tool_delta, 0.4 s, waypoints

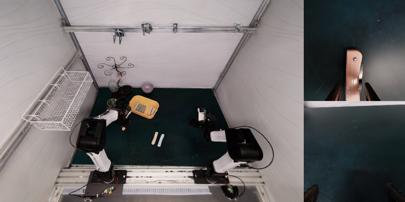R 339 813 508, -17 50 85, 99 10 14, 94. L -199 846 470, 11 97 23, 92 -1 -39, 35. Camera 872, 1 77 64, 100 -1 0

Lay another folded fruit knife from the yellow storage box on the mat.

R500500500 L556503444500500500500
